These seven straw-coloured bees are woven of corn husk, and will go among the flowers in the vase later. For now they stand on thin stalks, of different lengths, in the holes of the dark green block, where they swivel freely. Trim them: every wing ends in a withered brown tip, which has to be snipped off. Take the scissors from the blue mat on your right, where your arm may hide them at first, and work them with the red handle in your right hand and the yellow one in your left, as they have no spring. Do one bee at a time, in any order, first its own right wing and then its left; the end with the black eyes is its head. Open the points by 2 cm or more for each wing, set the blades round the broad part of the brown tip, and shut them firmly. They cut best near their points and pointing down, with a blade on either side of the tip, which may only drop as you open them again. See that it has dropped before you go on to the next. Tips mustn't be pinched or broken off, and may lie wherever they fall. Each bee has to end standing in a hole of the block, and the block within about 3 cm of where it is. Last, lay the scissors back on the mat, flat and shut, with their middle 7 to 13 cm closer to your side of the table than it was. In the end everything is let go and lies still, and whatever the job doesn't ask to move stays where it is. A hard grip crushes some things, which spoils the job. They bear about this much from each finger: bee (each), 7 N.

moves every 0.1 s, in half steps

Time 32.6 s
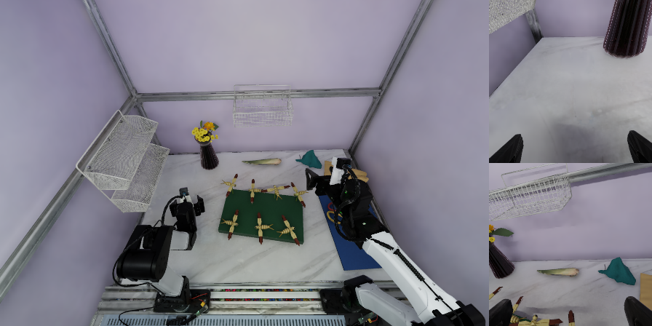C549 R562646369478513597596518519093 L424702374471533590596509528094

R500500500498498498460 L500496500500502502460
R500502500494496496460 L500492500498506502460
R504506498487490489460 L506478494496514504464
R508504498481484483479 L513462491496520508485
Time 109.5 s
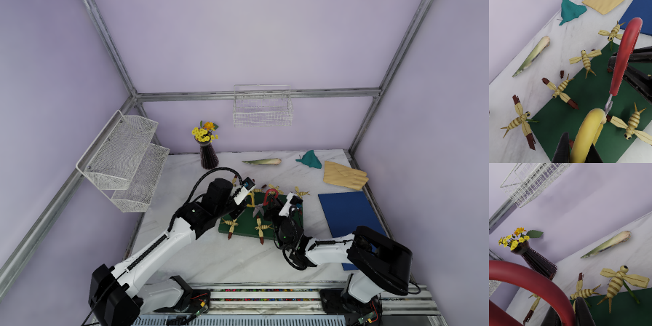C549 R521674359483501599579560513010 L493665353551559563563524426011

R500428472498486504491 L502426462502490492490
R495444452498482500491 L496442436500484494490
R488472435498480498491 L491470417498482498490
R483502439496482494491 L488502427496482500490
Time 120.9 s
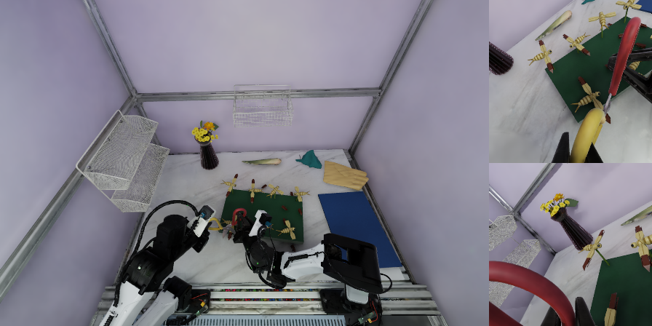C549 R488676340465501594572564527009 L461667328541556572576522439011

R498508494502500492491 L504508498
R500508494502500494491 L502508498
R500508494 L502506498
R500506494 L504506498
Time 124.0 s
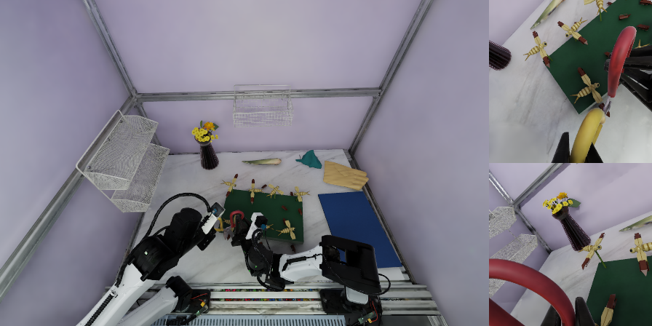C549 R487676338465500594579553529010 L464666328533567567572529437011

R500500508498500500491 L488506503505500490490
R505500510495500512491 L486508499509502480490
R513500513491502525491 L484506497513502475490
R513478511491502525491 L490482499513502479490
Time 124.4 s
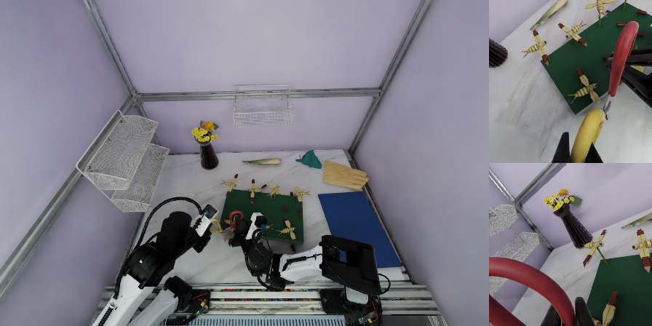C549 R486676338463501593577556530010 L461668327539562568576521438011

R512452509493504520491 L500454504513504489491
R520434533497512512491 L516430539510514497490
R527418558497518510491 L520416569510518499490
R530436578498520508491 L525434592512520499490
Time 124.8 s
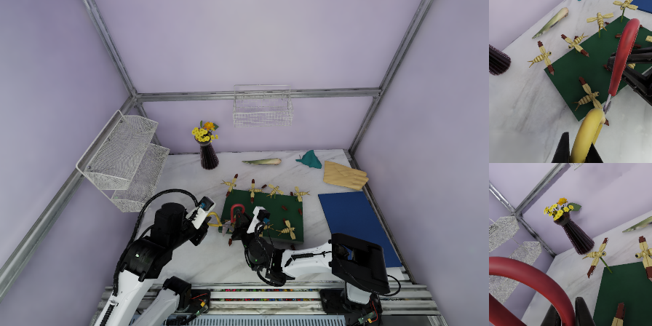C549 R488669342467500594576560526010 L462661332542562566574519435011

R533460580498520506491 L529460596512522497491
R532476574498518506491 L527476586512520495490
R523476555499514510491 L520474563514516495491
R517474549501512512491 L517474555514512497491
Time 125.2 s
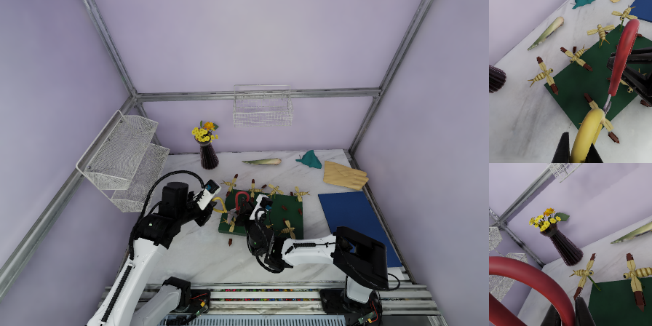C549 R492668352474502597579558520010 L466660345549562562569517429011

R513474545501510514491 L511476547514510499491
R511474545501510512491 L511476549514510501490
R512474541501510512491 L511476547514510499491
R510476535501508512491 L510476539514508499491
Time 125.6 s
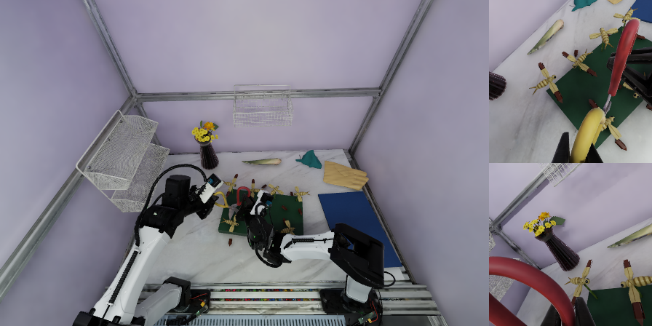C549 R494668357477502597580558517010 L467660350550562560567517427011

R508476531501508514491 L508476533514508499490
R507474524501506514491 L506476526514506499490
R505474522501506514491 L507476524514506499491
R507476524501506514491 L506476526514506499490
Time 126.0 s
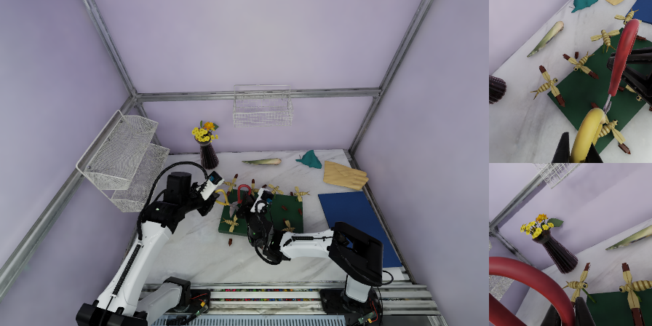C549 R494668359478503598580558516010 L467660353551562560566517426011

R506474526501508514491 L508476531514506499490
R506474526501508514491 L508476531514506499490
R507474522501506514491 L507476524514506499491
R505474516503506514491 L505474518514506497490
